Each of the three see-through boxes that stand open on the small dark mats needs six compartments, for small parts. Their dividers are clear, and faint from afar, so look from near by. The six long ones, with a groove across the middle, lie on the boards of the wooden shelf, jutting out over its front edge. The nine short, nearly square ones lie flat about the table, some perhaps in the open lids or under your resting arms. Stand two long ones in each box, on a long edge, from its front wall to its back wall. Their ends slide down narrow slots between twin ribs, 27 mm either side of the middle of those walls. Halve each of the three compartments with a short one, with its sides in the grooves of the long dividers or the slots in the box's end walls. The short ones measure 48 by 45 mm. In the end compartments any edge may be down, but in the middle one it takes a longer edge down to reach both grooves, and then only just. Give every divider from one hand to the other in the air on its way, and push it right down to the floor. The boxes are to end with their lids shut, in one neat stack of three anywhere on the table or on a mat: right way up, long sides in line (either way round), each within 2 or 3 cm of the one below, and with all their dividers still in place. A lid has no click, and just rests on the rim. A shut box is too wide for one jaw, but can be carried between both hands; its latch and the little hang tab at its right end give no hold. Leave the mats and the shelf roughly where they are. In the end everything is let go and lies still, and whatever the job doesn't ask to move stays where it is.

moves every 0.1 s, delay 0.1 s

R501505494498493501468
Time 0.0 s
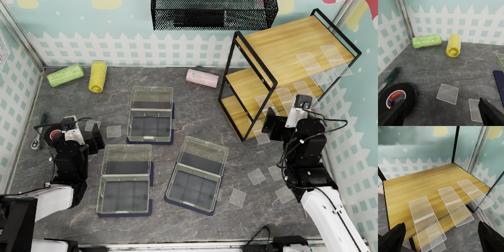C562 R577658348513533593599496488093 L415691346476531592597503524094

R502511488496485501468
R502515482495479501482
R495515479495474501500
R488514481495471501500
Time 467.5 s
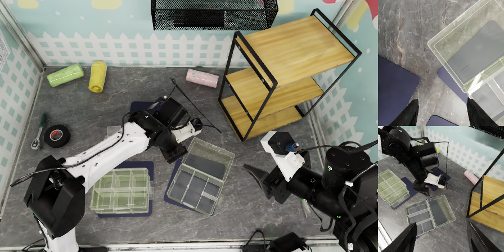C562 R541631300443551564570491571064 L496695333530593519550502414063

L468478523507477495500
L467479519507479496500
L465481516507481496500
L458484515506480496500
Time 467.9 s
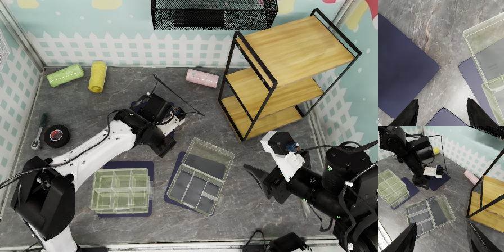C562 R541631300443551564570491571064 L485696338526593526568501426063

L468482514507484497500
L468482515507484497500
L467483514508484497500
L459485513507482497500
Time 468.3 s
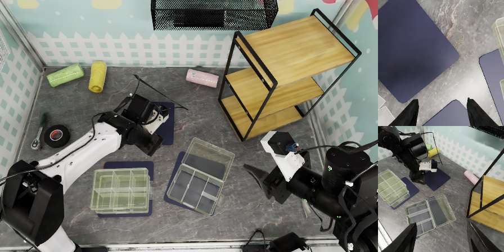C562 R541631300443551564570491571064 L474698339523593529578500437063

L465484513507484498500
L466483515507484498500
L465485514507484498500
L457487513507482498500
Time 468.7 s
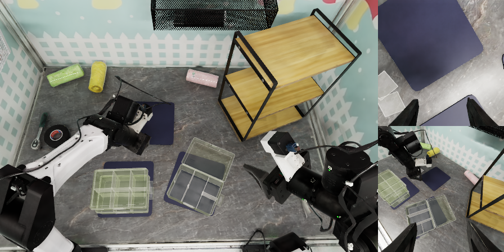C562 R541631300443551564570491571064 L461700340519593532587500450063

L465485512507485499500
L466485513507485499500
L465485514508485499500
L460487513507483499500
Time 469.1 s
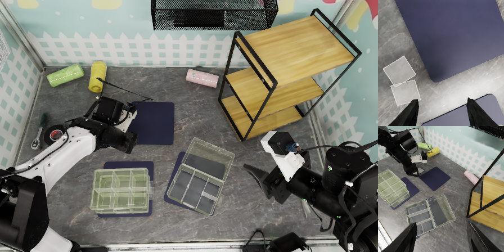C562 R541631300443551564570491571064 L451702341515593534592499461063

L463486512507484499500
L474489512507488499500
L481491511507491500500
L484493511507492500500
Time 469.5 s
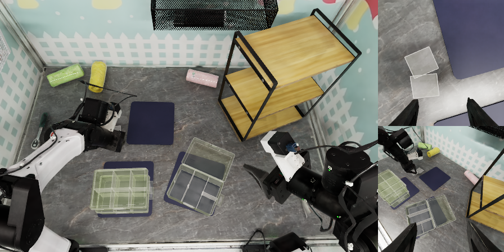C562 R541631300443551564570491571064 L441704342512593536596498473063

L486493511507493500500
L487493511506493500500
L489493510506494501500
L489493510505494501500
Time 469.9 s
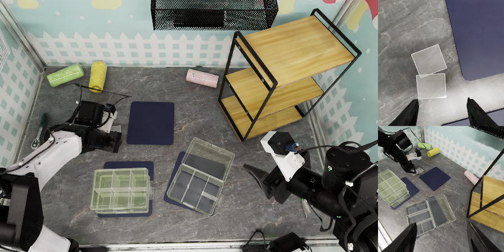C562 R541631300443551564570491571064 L438706342511592538597498477063

L489495509505494501500
L488496509504494501500
L489496508504494501500
L492495508504495501500
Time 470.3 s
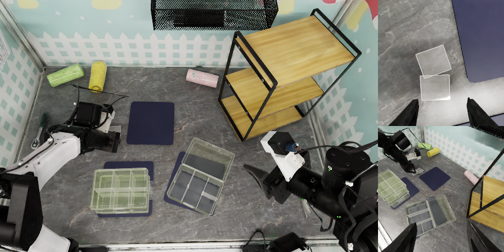C562 R541631300443551564570491571064 L436707342510592539598498480063

L494494508504496501500
L494493508503496501500
L494493508503496501500
L494493507503496501500
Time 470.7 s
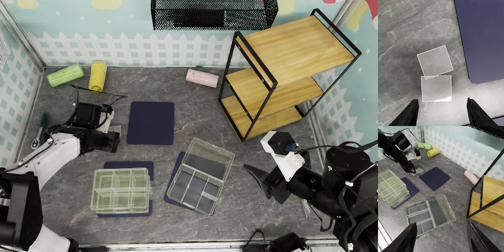C562 R541631300443551564570491571064 L436708343510591540598498480063

L495493507503497501500
L496493506502498501500
L498493505
L499493505
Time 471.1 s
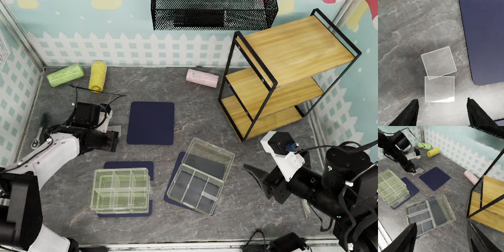C562 R541631300443551564570491571064 L435707343508591541599499483063

L500495503
L500497500
L500499499
hold
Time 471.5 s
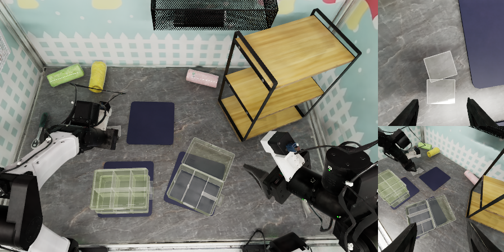C562 R541631300443551564570491571064 L435706345508590542599499483063

L499508499501500500500
L499516499502500499500
L498521499503500499500
L498524498
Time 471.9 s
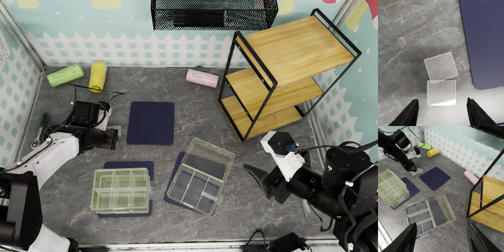C562 R541631300443551564570491571064 L434707345508590543599499484063

L499522499502501499500
L500518501503501499500
L501517500
L502516499
